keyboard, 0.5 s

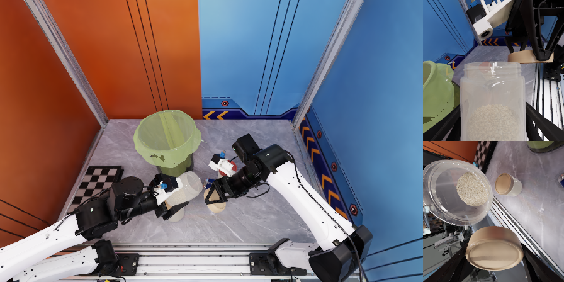R 19 604 264, -69 70 -19, 56 68 47, 83. L -100 608 289, 76 42 49, 43 24 -87, 83. Camera 868, 0 77 64, 100 0 0

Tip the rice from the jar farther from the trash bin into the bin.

R> d1 r1 w1 x10 L> a46 r77 w73 i7 q7 j15 x10
